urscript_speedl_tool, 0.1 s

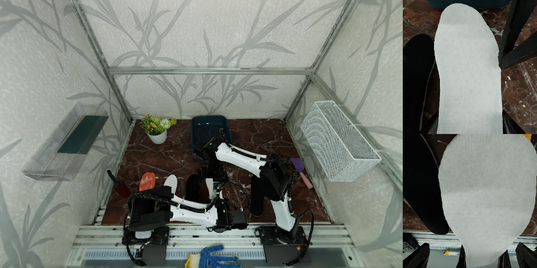R 50 772 319, -4 96 -29, 100 4 1, 93. L 67 802 258, 0 71 70, 100 -2 1, 57. Camera 878, 0 77 64, 100 0 0

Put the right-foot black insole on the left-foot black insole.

speedl(in_tool([-0.007, 0.089, 0.048, -0.01, 0.03, 0.03]), a=5) # right
rq_move(1) # right
speedl(in_tool([0.003, -0.089, 0.004, 0.00, 0.00, 0.00]), a=5) # left
rq_move(131) # left
